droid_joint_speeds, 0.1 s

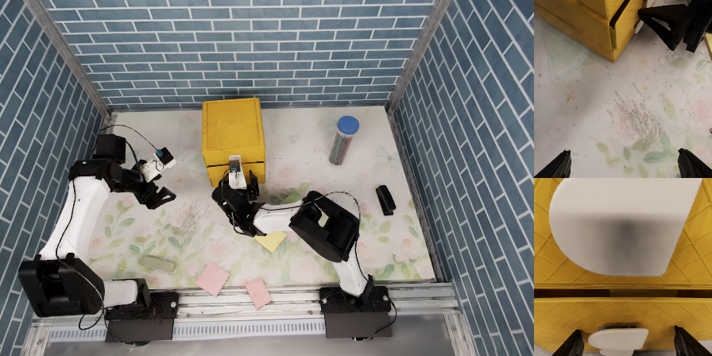R joints 57 115 62 22 50 22, 371 27 112, 94 4 -34, 6 -100 6, 69. L joints 1 78 68 -61 28 50, 291 235 196, 30 -46 -84, -81 -59 3, 84. Camera -144 -44 986, 50 -2 -87, -3 -100 0

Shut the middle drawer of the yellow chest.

[0.01, -0.01, 0.01, -0.05, 0.02, 0.03, 0.25, 0.02, 0.02, 0.00, 0.00, 0.02, 0.02, 0.11]
